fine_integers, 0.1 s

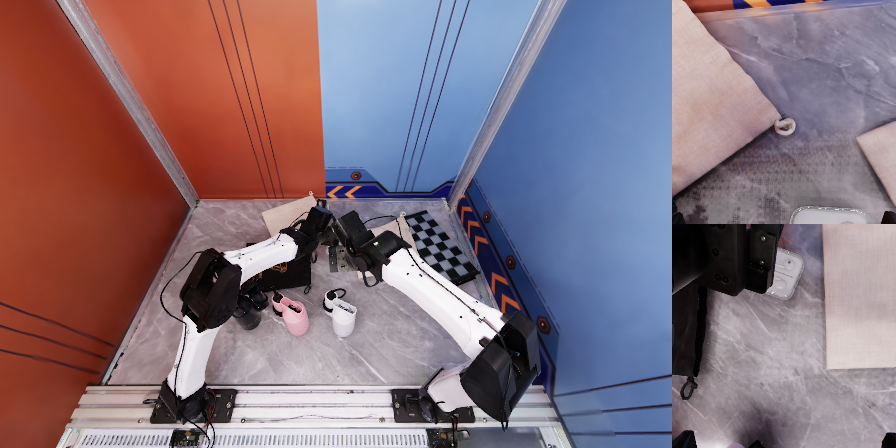R 326 -103 194, 52 12 -85, 13 -99 -6, 89. L 507 -17 95, 74 -19 -65, -21 -98 4, 87. Camera -55 -63 793, 65 0 -76, 0 -100 -1
32578,-10260,19438,-29271,-1646,-8336,8892,50707,-1746,9545,27318,-2650,12460,8733

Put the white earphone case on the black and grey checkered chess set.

37745,-7771,16094,-30533,1517,-7018,8770,53612,6025,10230,27416,-220,11816,8846
